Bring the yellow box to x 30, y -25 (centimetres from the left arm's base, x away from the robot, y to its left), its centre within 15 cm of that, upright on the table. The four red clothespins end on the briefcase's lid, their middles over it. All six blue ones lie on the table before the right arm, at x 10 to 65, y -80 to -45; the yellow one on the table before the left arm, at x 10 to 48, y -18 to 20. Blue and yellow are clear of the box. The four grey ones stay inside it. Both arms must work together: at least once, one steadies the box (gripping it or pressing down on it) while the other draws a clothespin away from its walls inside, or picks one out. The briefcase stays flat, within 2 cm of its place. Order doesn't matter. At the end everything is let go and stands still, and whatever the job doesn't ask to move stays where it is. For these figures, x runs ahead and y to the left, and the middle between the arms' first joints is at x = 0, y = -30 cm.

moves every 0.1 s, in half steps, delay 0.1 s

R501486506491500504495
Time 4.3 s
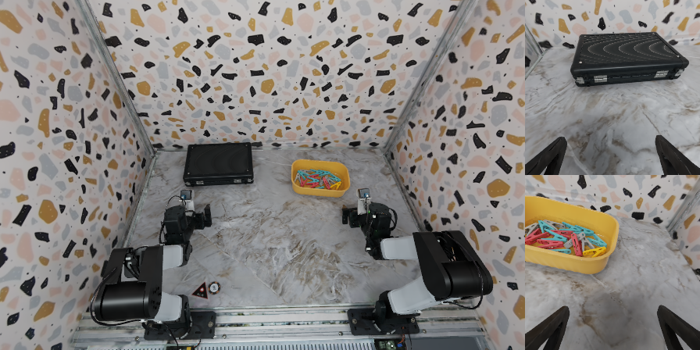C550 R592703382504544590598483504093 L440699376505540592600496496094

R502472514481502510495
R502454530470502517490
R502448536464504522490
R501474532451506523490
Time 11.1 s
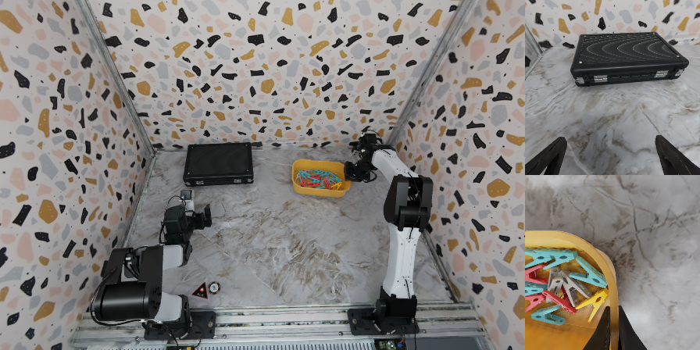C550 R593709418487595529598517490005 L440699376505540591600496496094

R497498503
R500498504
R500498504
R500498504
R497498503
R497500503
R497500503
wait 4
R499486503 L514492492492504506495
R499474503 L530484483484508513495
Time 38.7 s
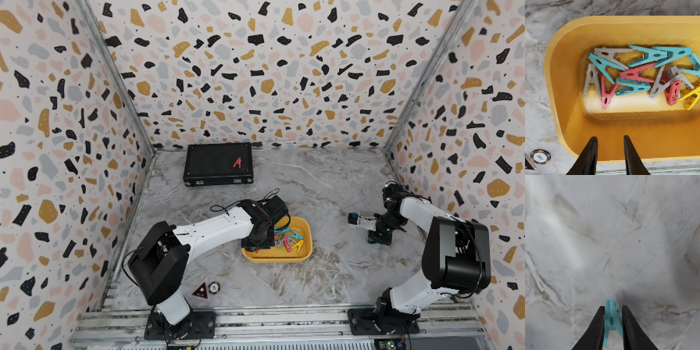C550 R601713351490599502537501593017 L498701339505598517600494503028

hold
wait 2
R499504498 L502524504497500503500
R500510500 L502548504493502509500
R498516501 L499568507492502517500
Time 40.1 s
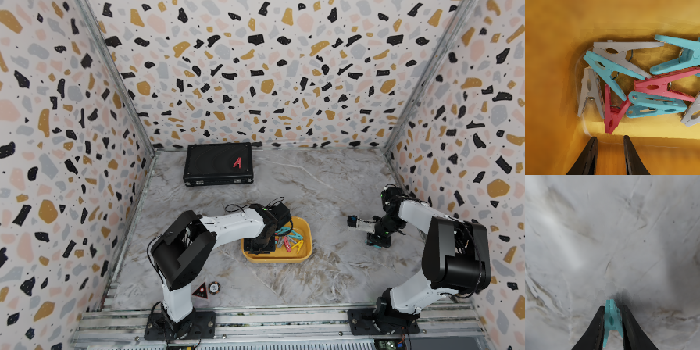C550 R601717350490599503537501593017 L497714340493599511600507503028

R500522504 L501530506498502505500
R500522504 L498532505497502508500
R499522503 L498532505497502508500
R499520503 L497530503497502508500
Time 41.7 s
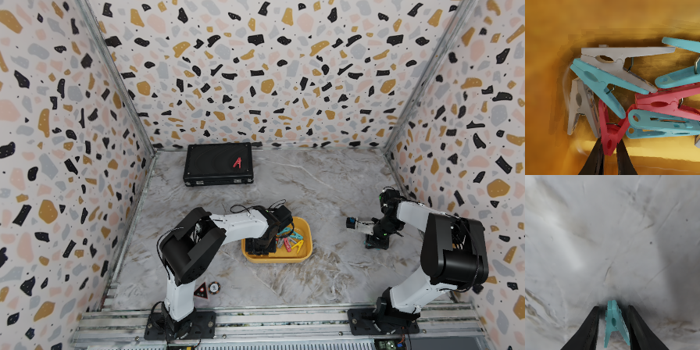C550 R601720350490600502537502593029 L497719341490599511600510502013

R500506504 L497510499
R500506504 L497510497
R500506504 L497508499
R500506504 L498510496
R498506505 L498508496
R500506504 L499510498
R500506504 L497510499
R500506504 L497508499
R498490505500500500513 L498502496
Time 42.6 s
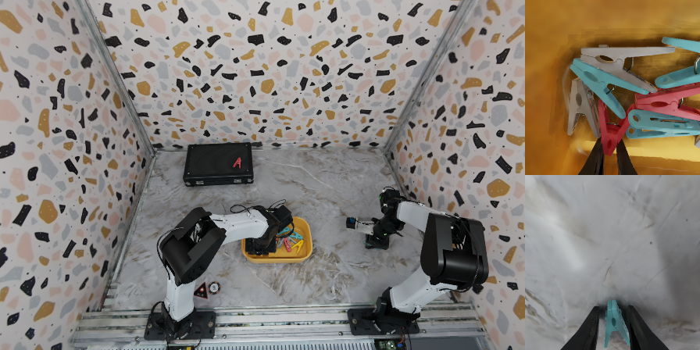C550 R601720350490600502537502593029 L497719341490599511600510502013

R500476504500500500513 L498496494
R493446505501500502507 L498490490
R489420505501498502500 L498482486
R487418505 L497480484
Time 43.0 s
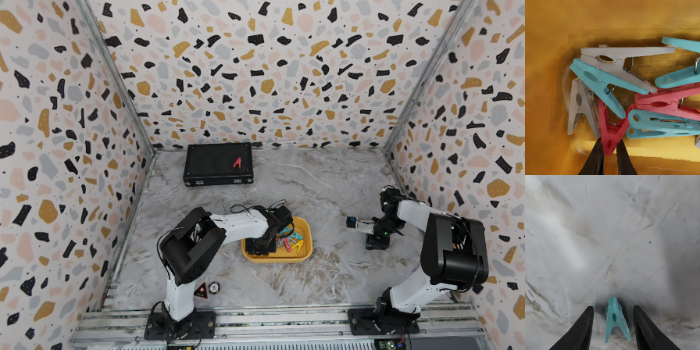C550 R601714351490600502537502593042 L497719341489599511599510501013

R462408499503490503500 L502446480
R438406487500482504500 L506412482
R424414485501480506495 L509384490505498496500
R422424485501482506495 L510368498512500493500
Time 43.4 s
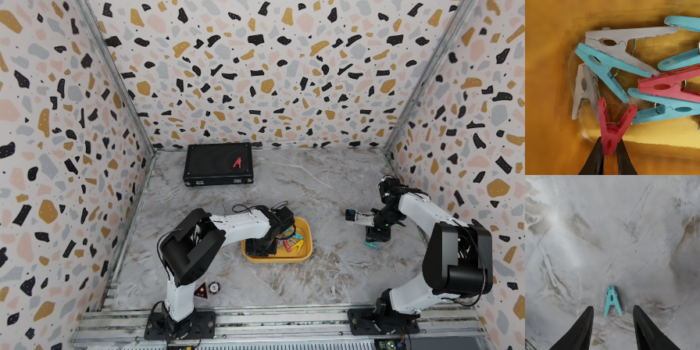C550 R594703352490599503528500596040 L498712339487599510599513500013

R426440484501486506490 L501372497513500495500
R444456487499492507490 L495406493510500498500
R441464488501492508490 L481428521510500498500
R433470491503492507490 L469442546513502499500
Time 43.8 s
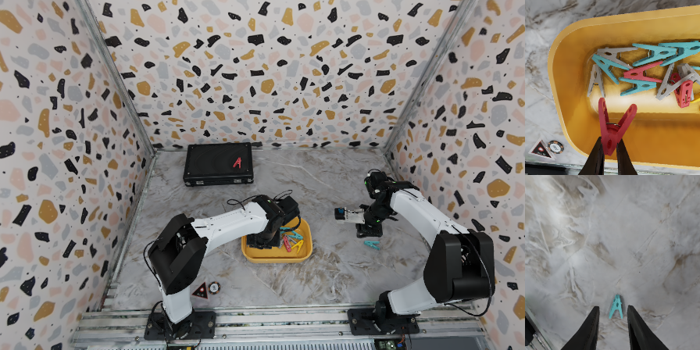C550 R583698350489599501519501598024 L498699340489598515599511499013

R415470495506488508490 L466440569516504497500
R436470499506492508494 L476444560516504496500
R440472502508494509500 L477452564517506493500
R435476501508494508500 L475460569517508493500
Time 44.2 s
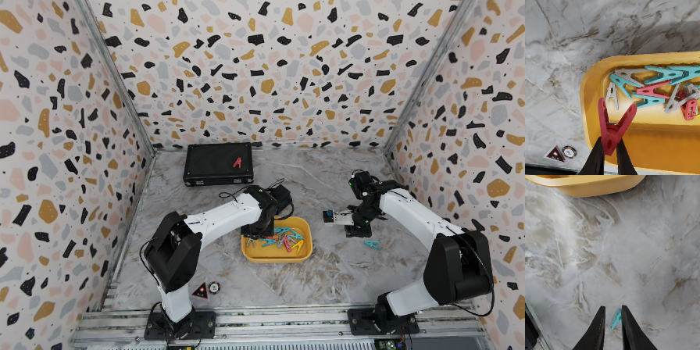C550 R573697349488599500511501599016 L492696349488598518599513498013

R420478501508490509500 L471462584518508492500
R431478506508492509500 L479462574518506492500
R433480511508494509500 L485464578521508493500
R429484511507494510500 L485468582519510494500
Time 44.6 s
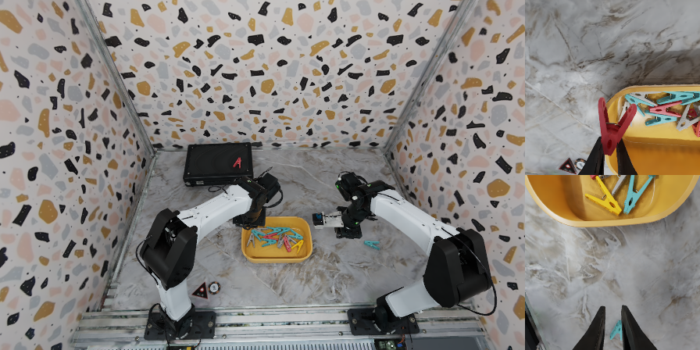C550 R564696347487599501504499600016 L487694358489597523599512497013

R414486508506490508500 L480470596521510493500
R431488507506494508500 L481474584517506495500
R432486509506494508500 L483476583517508495500
R428486509506494508500 L485474587519510494500
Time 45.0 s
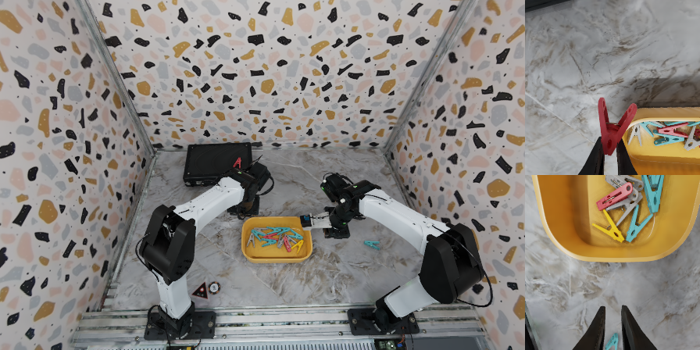C550 R555696347486599501499498600016 L482694368490596527599512496013

R414486508507490510500 L481474599521510493500
R428488509506492508500 L483474583519508494500
R431488507506492508500 L488474583519508494500
R427486507506492508500 L487474588519510494500
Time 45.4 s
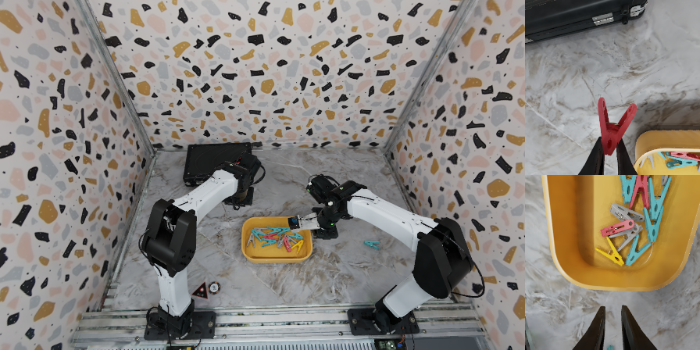C550 R545696347485599501492497600016 L477694379490594532599513494013

R414486506508488509500 L482474601521510493500
R429486506508492508500 L485476587520506491500
R430488508508492508500 L486476584520508491500
R429488511508492508500 L490476589520510491500
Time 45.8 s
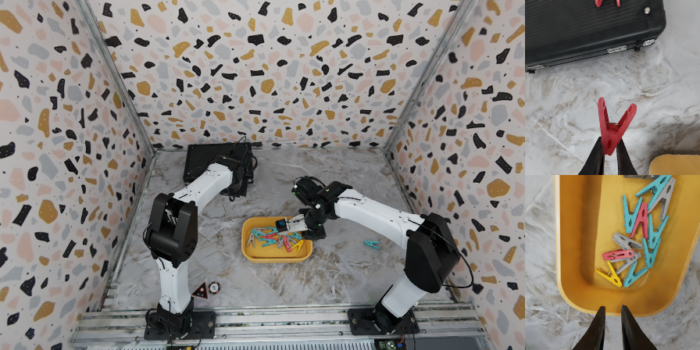C550 R534696346483598502485495599016 L471694390490592537599514493013

R419488508508490508500 L487474603522510491500
R433488507505492507500 L489474587520508491500
R436494508507494506500 L487476586520508491500
R436500508507494506500 L488476590520510491500
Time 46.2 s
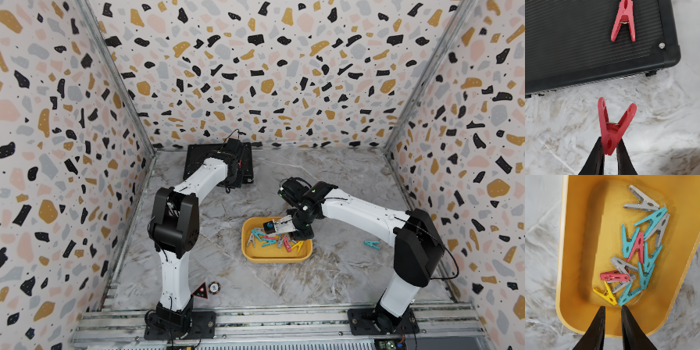C550 R524697346481598502478494597016 L467695402491590542599514491013

R429504506507494506500 L487476601522510491500
R438502507505494507500 L486476589522508491500
R447502509505498507500 L489476576520508491500
R456502510505500507500 L497474569520508491500
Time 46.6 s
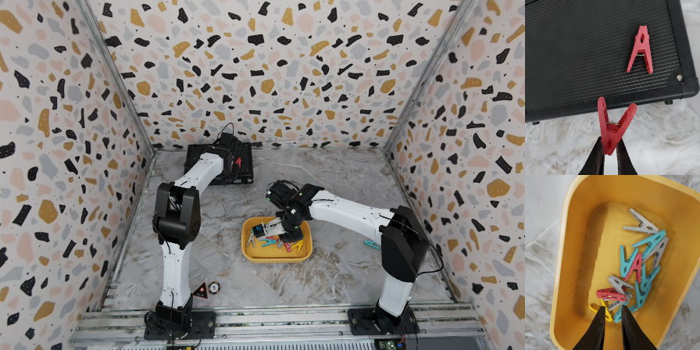C550 R517699345481598501475494597016 L462697411492589545599514490013

R460502508505502507500 L499472570520508491500
R462502508504502505500 L499472564518508492500
R465500509504502505500 L499472555517506493500
R468498511507502506500 L501470549517506493500
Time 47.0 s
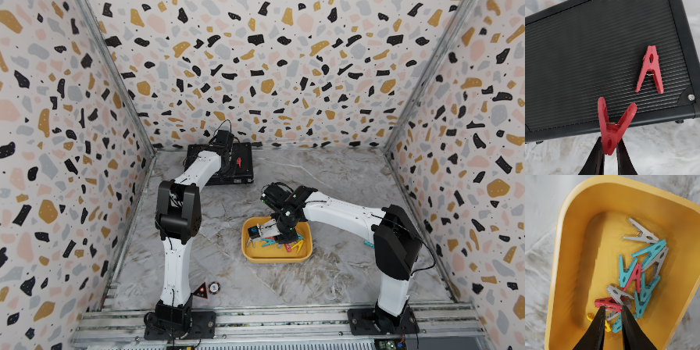C550 R513702345481598501475494597016 L460697418493587549598514488013

R472496510507500506500 L502470545516504491500
R473496507505500507500 L502472545516504491500
R475498506504500505500 L501472543516504491500
R473500507 L501472543516504491500
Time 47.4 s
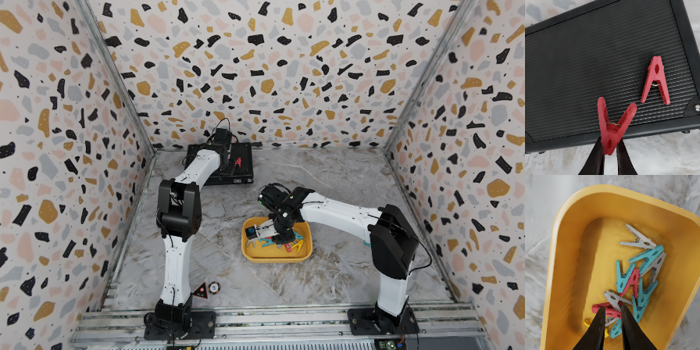C550 R512702345481598502474493596016 L459697421493587550598514488013

R475496506 L504470540516504491500
R477492508504502505500 L507468536514504492500
R480490509504502505500 L509468531514504492500
R480488509504502505500 L507470527514502492500
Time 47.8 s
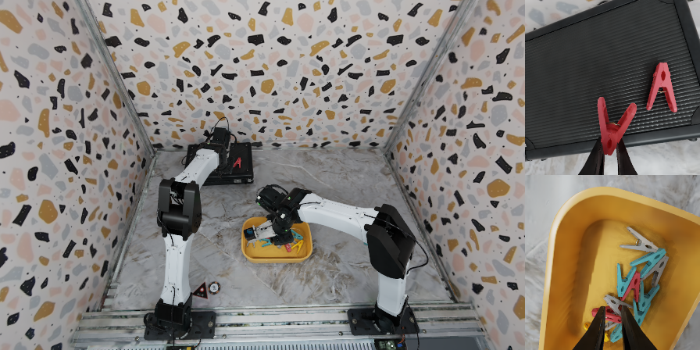C550 R511703345481598502474493596016 L459697422494586551598515487013

R482490508504500505500 L508472523512502493500
R483490507504500505500 L508472523512502493500
R487494505 L507474521510502493500
R491496504 L503478518509502496500
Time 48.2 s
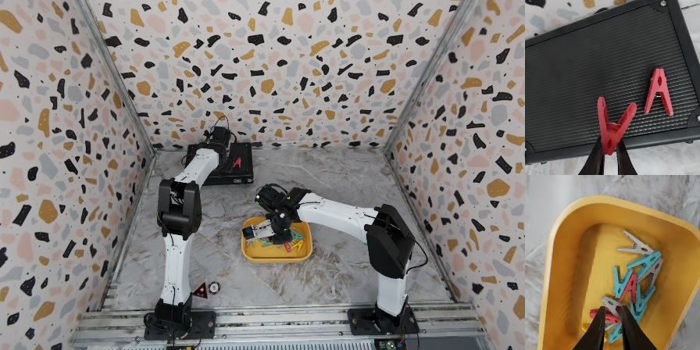C550 R509702346480598503475491596016 L459696424496585553598513487013

R494498502 L502486510506500498500
L502496504
hold
hold
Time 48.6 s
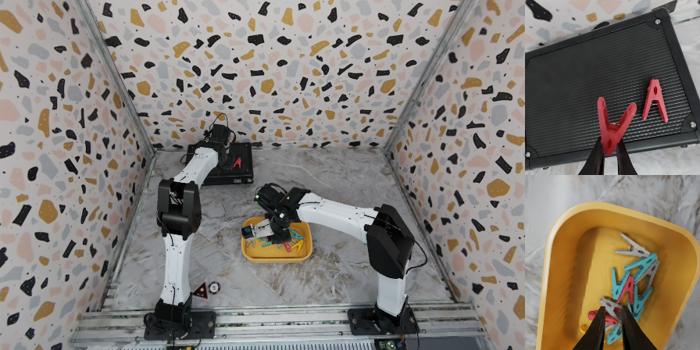C550 R509702346479598504475491596016 L460694426497583556598512487013

hold
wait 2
R493520503500490500500 L501508497
R484540504498482501500 L501512497
R482560503495482498500 L501520497
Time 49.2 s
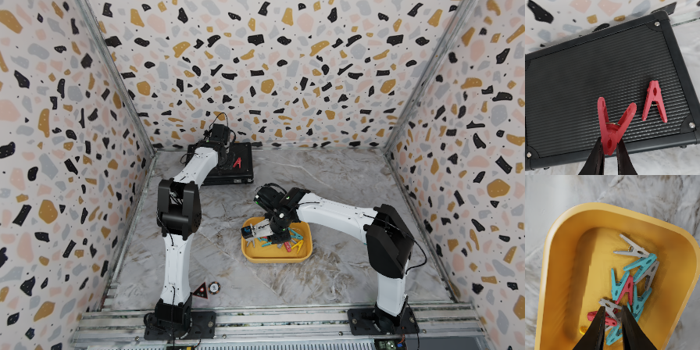C550 R508706347480598503472491596016 L460693426497583556598512487013

R483562501493486499500 L501526497
R484542498494490501500 L500528496
R484530498495494504500 L501536493
R486524497493494505500 L499536492
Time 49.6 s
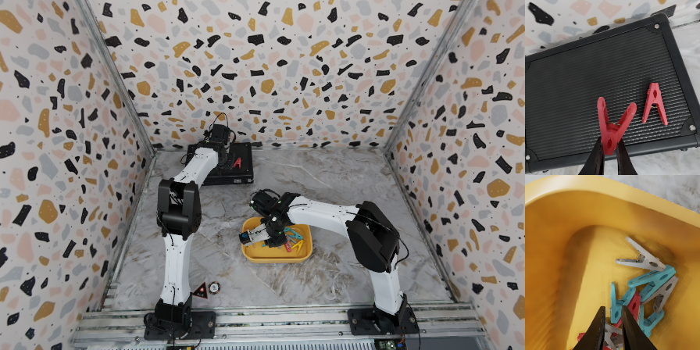C550 R506714347482598501469494595016 L460694426497582557598512487013

R487522495493494505500 L499536494
R491522493493494503500 L501536491
R492520492494496502500 L499536492
R493518494494496502500 L499536492
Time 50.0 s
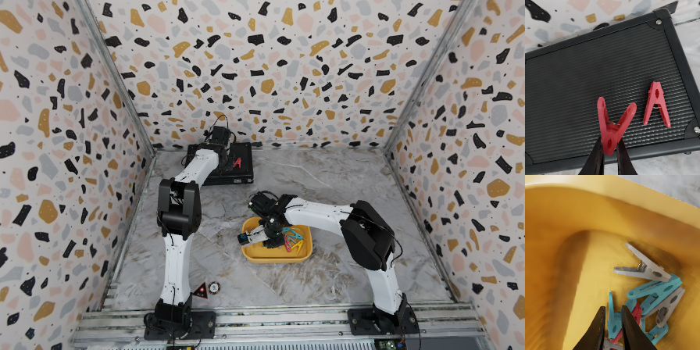C550 R505717348482598500469495595016 L460697426497582557598512487013

R494516492494496502500 L499530494
R494518492494496502500 L499530494
R494518492494496502500 L499532492
R496516491494496501500 L498532490
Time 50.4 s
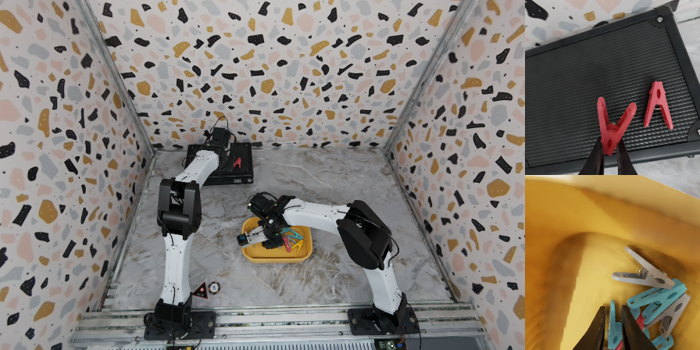C550 R504719348481598499469495595016 L460698427497582557598512487013

R498514490494496501500 L500530489
R501512491494496501500 L498528490
R502512490494496501495 L498526490496500502515
R502512490494496501495 L498526490496500500515
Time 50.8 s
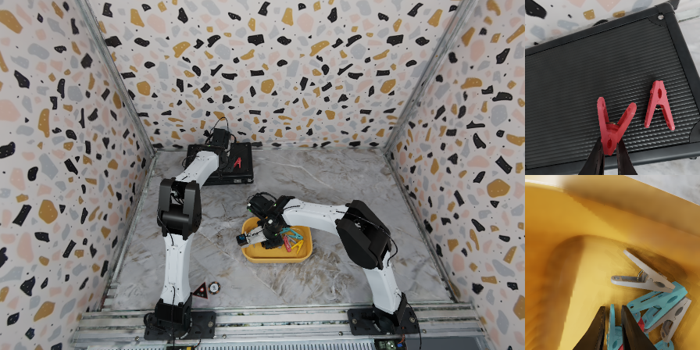C550 R504719348481598499469495595013 L460699427497582557598512487022

R502512490494496501493 L500524489496500500510
R502512490494498501494 L499516492
R503512492496498500495 L498508496
R505512496497498497495
